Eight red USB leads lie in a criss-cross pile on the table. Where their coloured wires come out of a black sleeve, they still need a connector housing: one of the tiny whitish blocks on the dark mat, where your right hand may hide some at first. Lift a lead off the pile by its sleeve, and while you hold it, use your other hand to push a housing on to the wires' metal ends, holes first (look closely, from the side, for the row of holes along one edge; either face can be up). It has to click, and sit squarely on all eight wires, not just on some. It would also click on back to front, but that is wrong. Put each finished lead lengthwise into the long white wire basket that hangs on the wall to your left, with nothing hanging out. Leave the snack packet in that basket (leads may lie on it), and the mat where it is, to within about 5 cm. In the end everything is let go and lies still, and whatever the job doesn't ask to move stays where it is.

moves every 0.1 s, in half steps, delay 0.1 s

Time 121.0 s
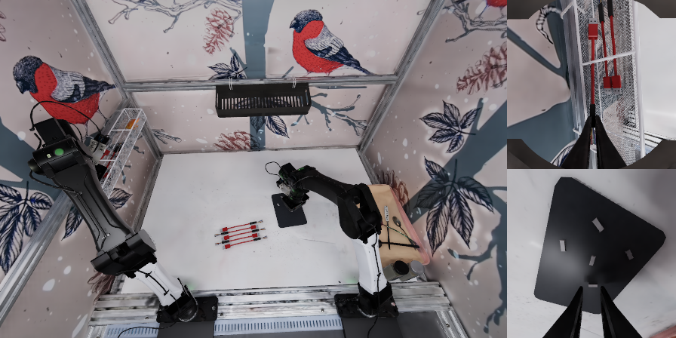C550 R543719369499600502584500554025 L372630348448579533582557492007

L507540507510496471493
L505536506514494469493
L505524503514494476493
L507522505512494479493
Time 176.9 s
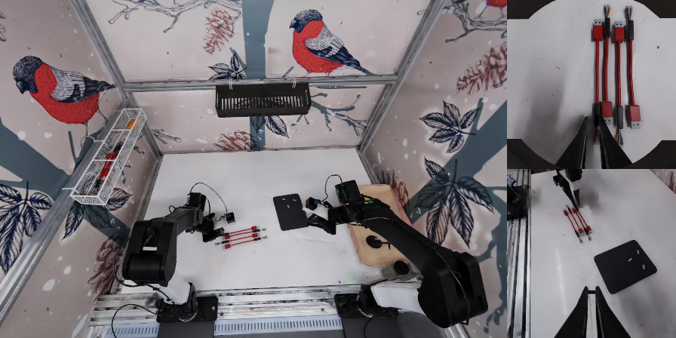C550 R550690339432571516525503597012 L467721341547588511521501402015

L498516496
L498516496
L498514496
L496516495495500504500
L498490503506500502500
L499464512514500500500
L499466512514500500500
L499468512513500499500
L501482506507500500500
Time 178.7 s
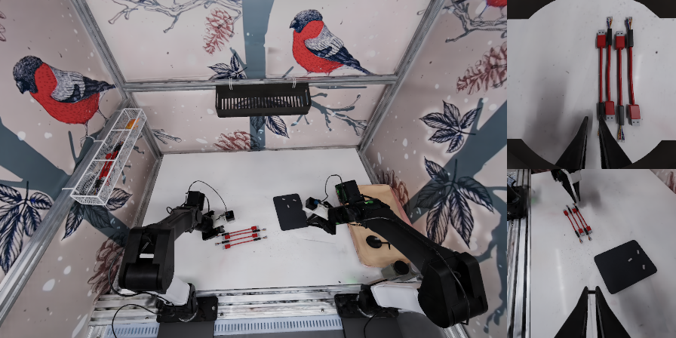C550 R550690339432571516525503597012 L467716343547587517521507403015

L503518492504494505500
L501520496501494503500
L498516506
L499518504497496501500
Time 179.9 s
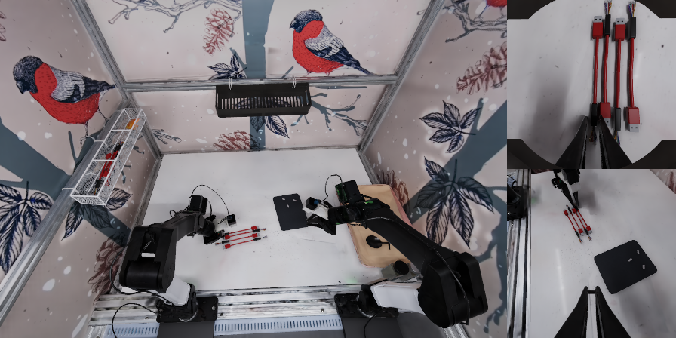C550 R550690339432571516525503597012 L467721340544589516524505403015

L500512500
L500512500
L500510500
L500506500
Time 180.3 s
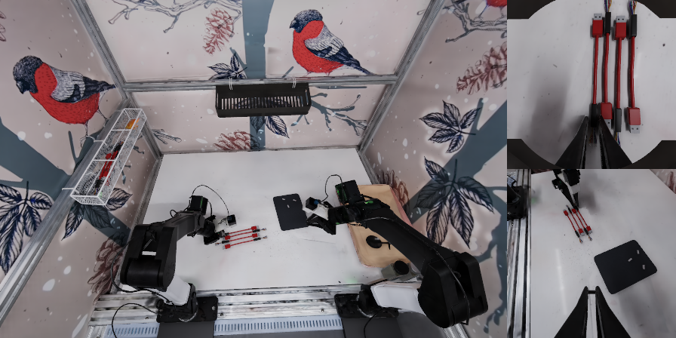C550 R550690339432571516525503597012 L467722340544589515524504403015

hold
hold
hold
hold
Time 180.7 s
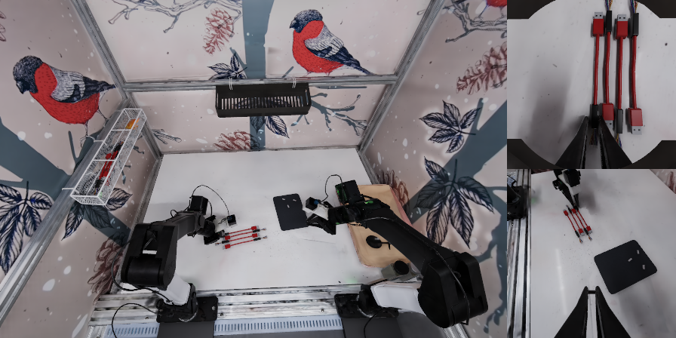C550 R550690339432571516525503597012 L467722340544589515524505403015

L501500498500500500484
L501500498500500500484
L499500497500500500493
L499500497500500500493
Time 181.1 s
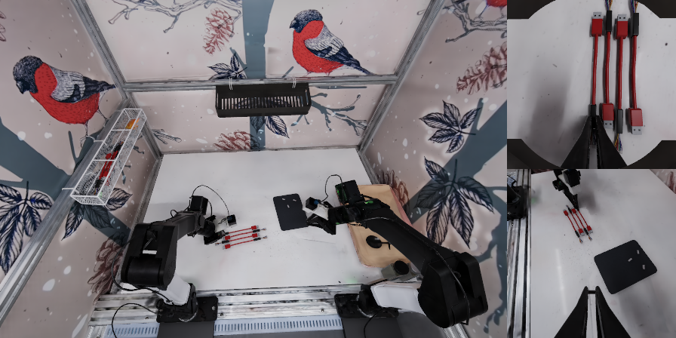C550 R550690339432571516525503597012 L467722341544589515524505403007

L499500497500500500493
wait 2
L499496497
L499494497
L499480497
L499464497
L503444499497498498493
L507428507499496494493
R499498502504498501490 L518422517495490487493
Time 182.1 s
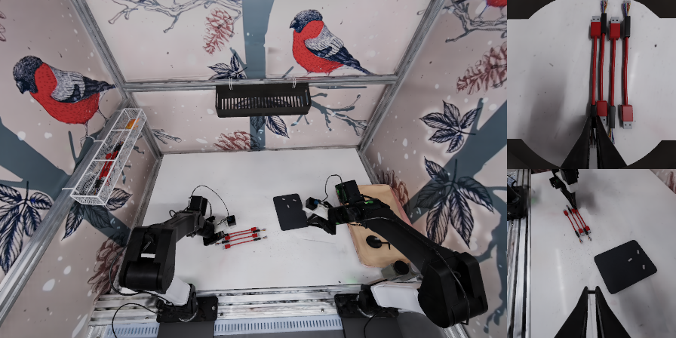C550 R550690339432571516525503597012 L467720339544589513524502403007

R497498501508496503490 L529424515490484479493
R494494501518490505490 L539434510480478469493
R490492500528484509490 L548440508475474461493
R484488502538478511490 L555442511473472458493
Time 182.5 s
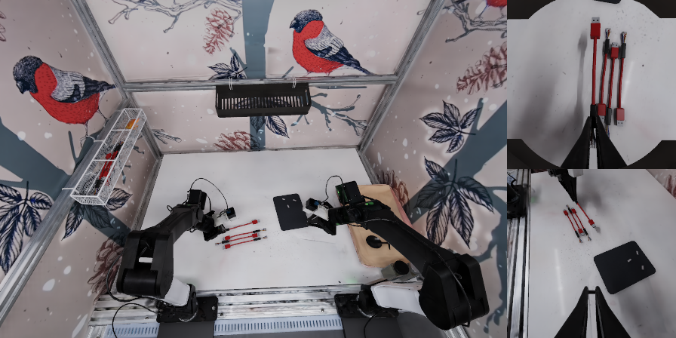C550 R550690339431571517524499597012 L469712340549586512532495405007

R479482503545474516490 L559444513473472455493
R477478506551470518490 L560446514471472454493
R474474506554468520490 L562446516471472454493
R474474509556468521490 L561444520472470452493
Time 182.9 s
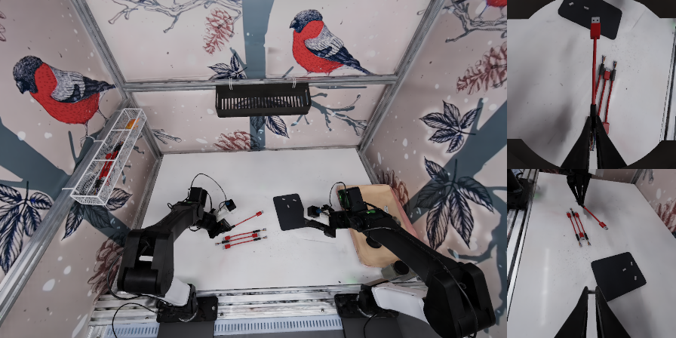C550 R548690338426563522514482597012 L476707340563577509543475413007

R476472508556468521490 L561442524474470453493
R476470508557468519490 L561442524474470453493
R474468506559468521490 L560446522474470453493
R475466505559468521490 L558448518474470453493
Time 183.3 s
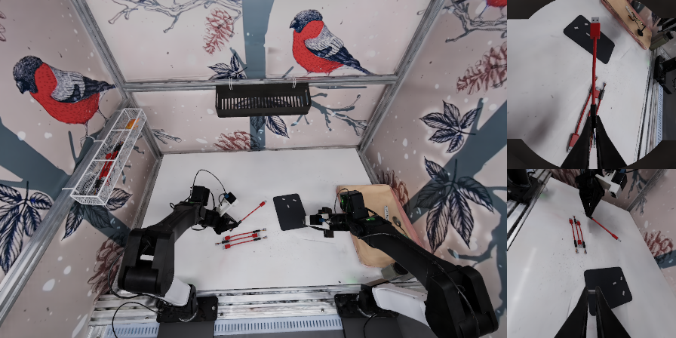C550 R545689338418552525503461592012 L483702342575565510549455426007

R475468505559468521490 L558446518475470451493
R476466503559468521490 L557436522478470451493
R476468503559468521490 L557428527482472452493
R477474501557468519490 L556424531482472452493
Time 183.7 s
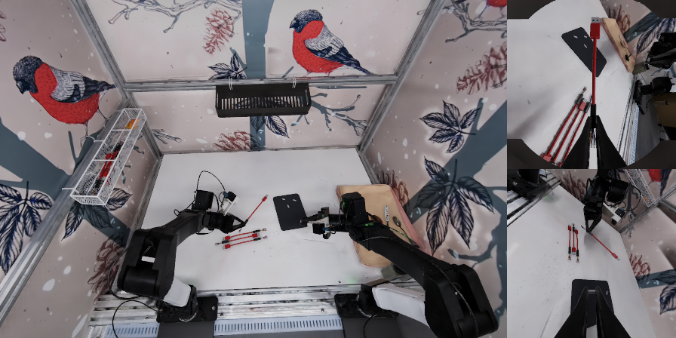C550 R542686338411538525496439579012 L491700342584552513550433445007

R478476500557468519490 L555422533484470453493
R478474500557468519490 L553422532484470453493
R479474498557468519490 L553418532487470452493
R481472496557468519490 L553414536488468451493
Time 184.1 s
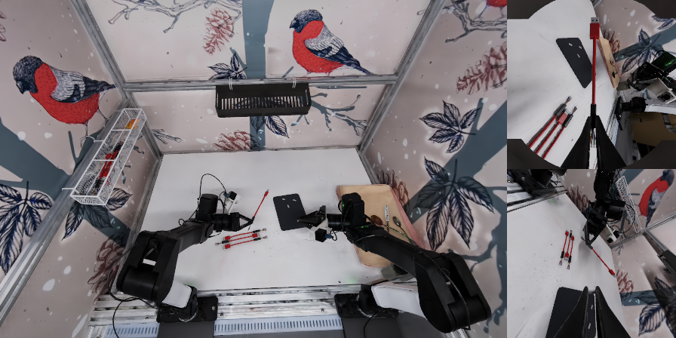C550 R540684338405525519492422562012 L498696343590538519543417464007

R482474495558470518490 L551414539488466453493
R483476493560470519490 L547418542488464453493
R483478493558470518490 L544424542485462454493
R483478493558470518490 L542426541484460453493
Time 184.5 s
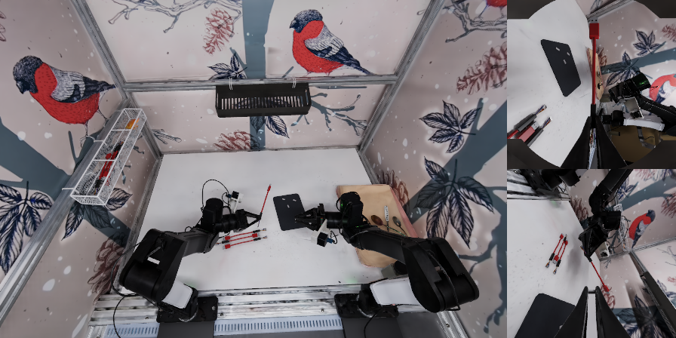C550 R537682338401513511492408540012 L506690344593524528530407481007

R484476492558470518490 L542424541484458453493
R476476493554472517490 L535426541487460455493
R467476495548476515490 L529428539490462457493
R471478497537482510490 L514440536495470468494
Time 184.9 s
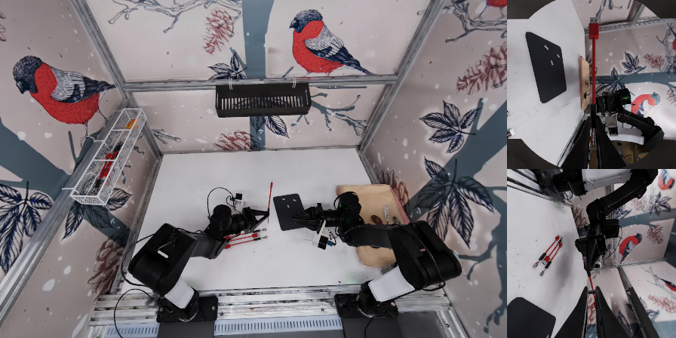C550 R535681338400504500496402518012 L513686346591513539515401497007

R473478501526490508490 L506450531500476476493
R476484503518494505490 L499456526504482481494
R475492505512496503490 L501462520506486485494
R476498508508498503490 L503466517506490487494
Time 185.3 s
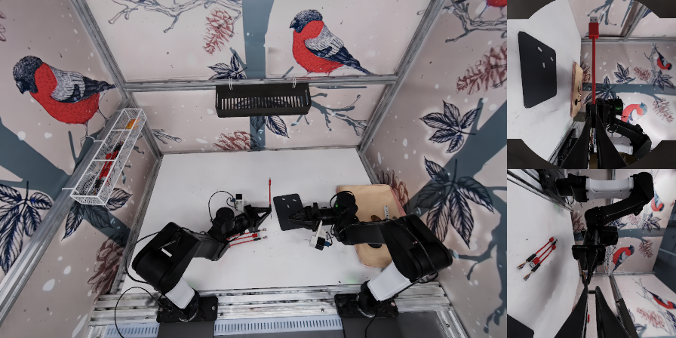C550 R531678336400501494499400506012 L515682349588507547506400503007

R480498511 L504468515508490488493
R479500513 L504470512508492491494
R478498514 L504470512510494492494
R482500516 L502470511510494492494
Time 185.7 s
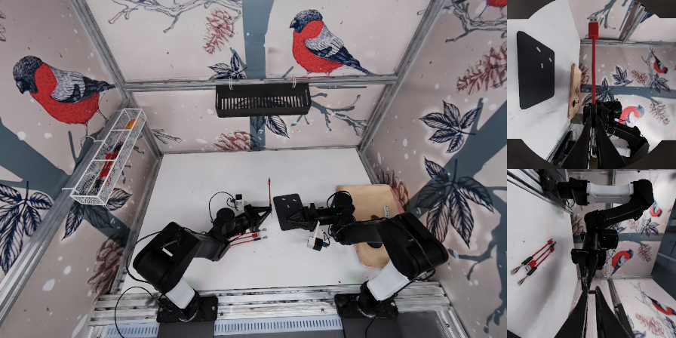C550 R528678335400500491499400503012 L515682349587506549504400505007

R487500515500506500490 L502470511512494493494
R492502516500506500490 L502472511510496492494
R492502516 L502478508508498496494
R493502514 L503484507505498496494
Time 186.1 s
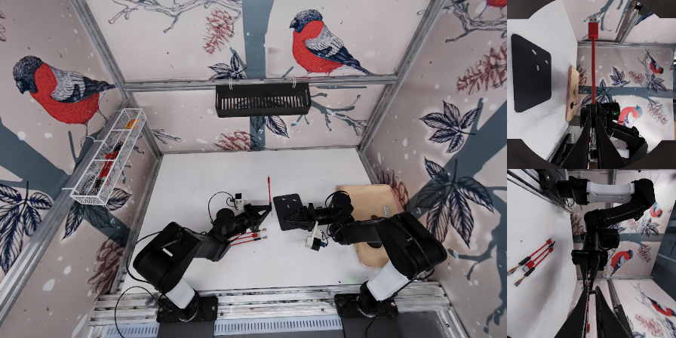C550 R527678335400500491499400503012 L515680350586503550502400503007

R493500514 L503488507
R495502514 L502490504
R497502508 L503496502
R499502504
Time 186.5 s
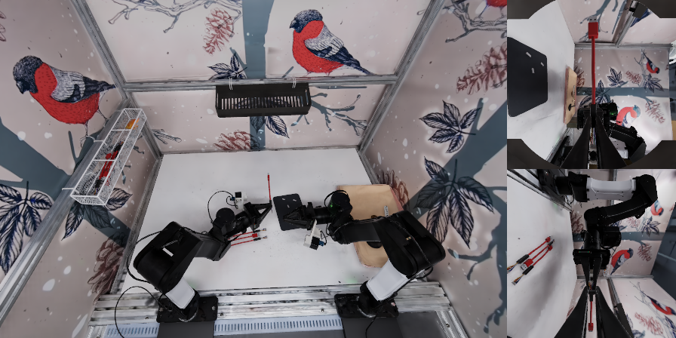C550 R526678337400500493499400502012 L515678351586501551501400500007

hold
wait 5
R493500500
R484500502
R473500504
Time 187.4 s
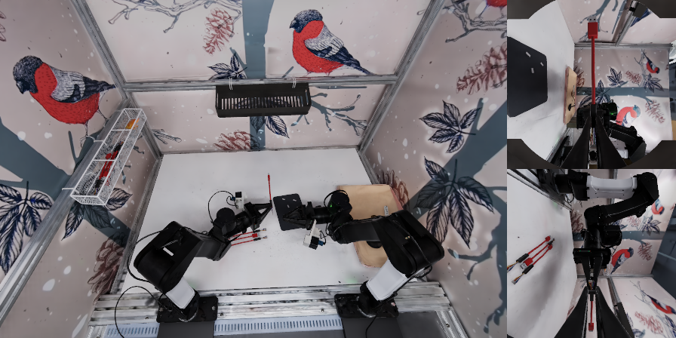C550 R526678337400500493499400503012 L515678351586501551501400500007

R468500505
R471500507
R476500508
R482500509
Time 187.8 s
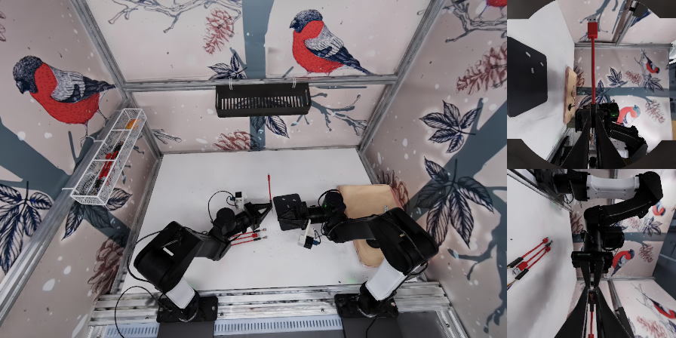C550 R521678337400500492499400502012 L515678351586501551501400500007

R483500508
R483502508
R487502505
R490502508
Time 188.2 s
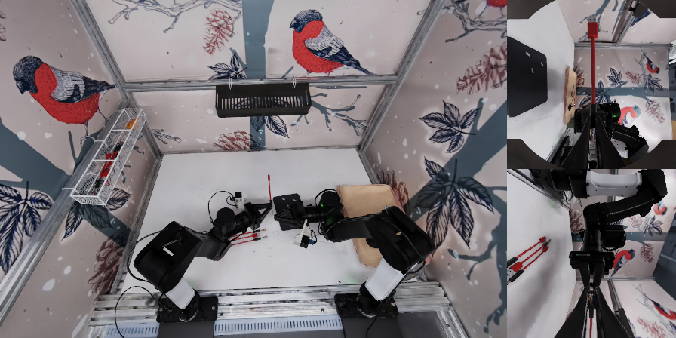C550 R518678338400500492499400502012 L515678351586501551501400500007

R492502509
R493500507
R495500504
hold
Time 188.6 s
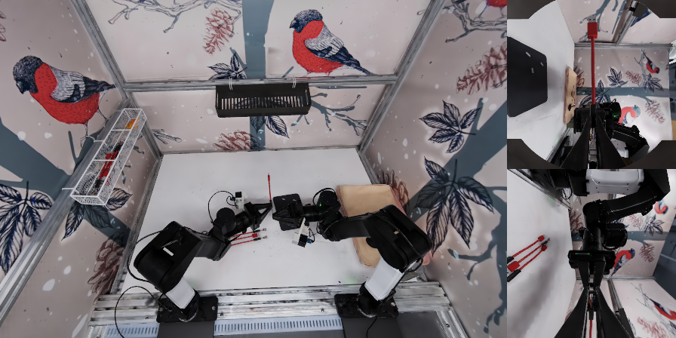C550 R517678339400500493500400502012 L515678351586501551501400500007

hold
hold
hold
hold
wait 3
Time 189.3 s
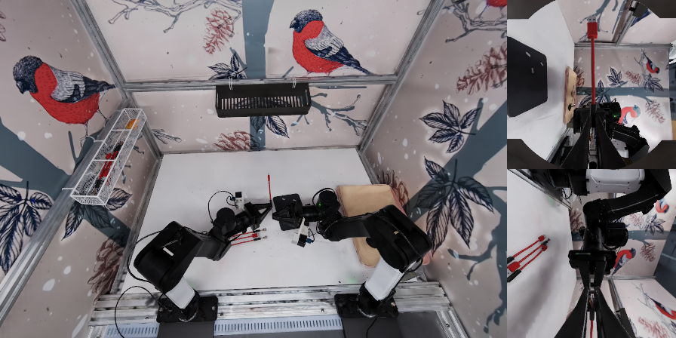C550 R517678339400501493499400503012 L515678351586501551501400500007

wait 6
R500500500 L500500500503500502494
R501500498 L500500500505500503494
R501500503500504500490 L500500500505500503494
R500500510500506500490 L500500500505500503494
R500500514500510500490
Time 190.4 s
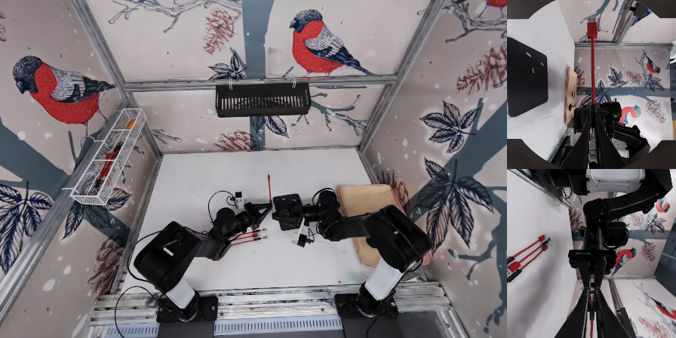C550 R517678340400501494499400503012 L515679351586501551501400500007

R500500517500510500490
R501500513500508500490
R500500510500506500490
R500500507
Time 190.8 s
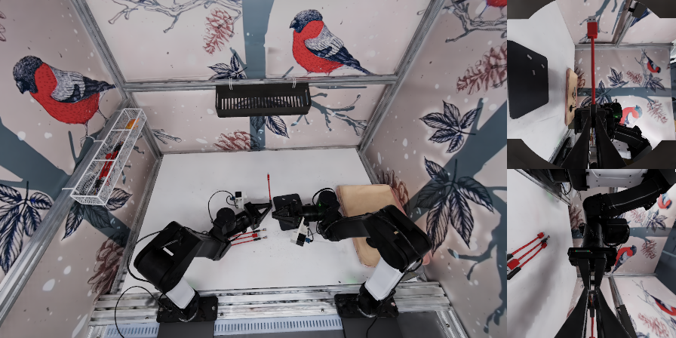C550 R517679341400501496499400503012 L515679351585501552502400499007

R500500507
R500500507
R500500507
R500500507
R500500507
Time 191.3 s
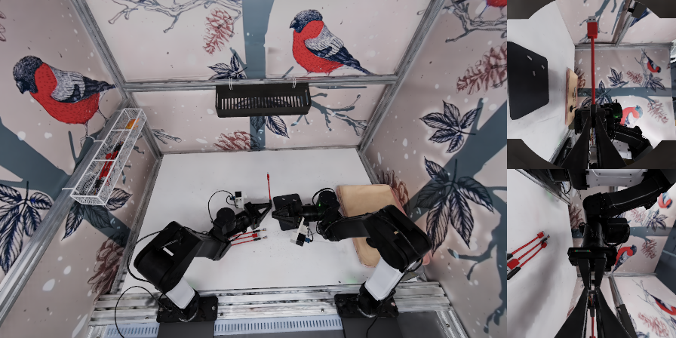C550 R517679341400501497499400503012 L515679351585501552503400498007

R501500506
R501500506
R501500506
R502500504
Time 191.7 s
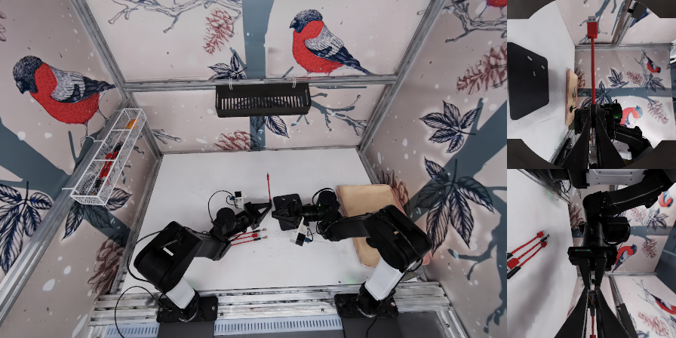C550 R517679341400501497499400503012 L515678351585501553503400498007

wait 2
R505496518502510501490 L507502483500510500494
R507494532503516502490 L514506469497516501494
R511492544503522502490 L520508456497524501494
R514490553505526503490 L527512443496530502494
R517486567505532503490 L533514430496536502494
